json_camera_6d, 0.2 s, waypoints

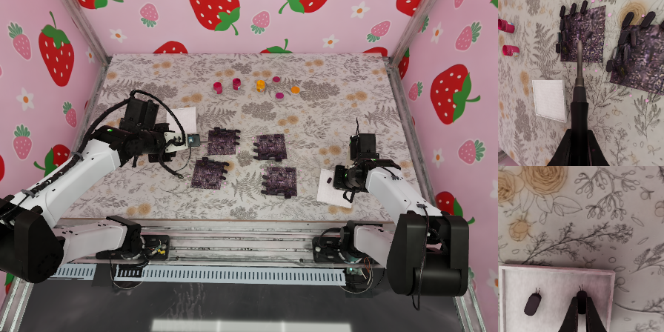R 297 49 887, 8 15 99, 98 15 -11, 9. L -215 -67 837, 28 -6 96, 5 100 5, 15. Camera 832, -2 -46 -89
{"right": {"position": [0.297, 0.049, 0.887], "rotation": [0.167, -0.977, 0.132, 0.982, 0.153, -0.107], "gripper": 0.009}, "left": {"position": [-0.215, -0.067, 0.837], "rotation": [0.958, -0.039, -0.283, 0.054, 0.997, 0.047], "gripper": 0.015}}

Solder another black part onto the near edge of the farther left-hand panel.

{"right": {"position": [0.297, 0.045, 0.883], "rotation": [0.167, -0.977, 0.131, 0.982, 0.153, -0.107], "gripper": 0.000}, "left": {"position": [-0.215, -0.067, 0.837], "rotation": [0.958, -0.039, -0.283, 0.054, 0.997, 0.045], "gripper": 0.000}}
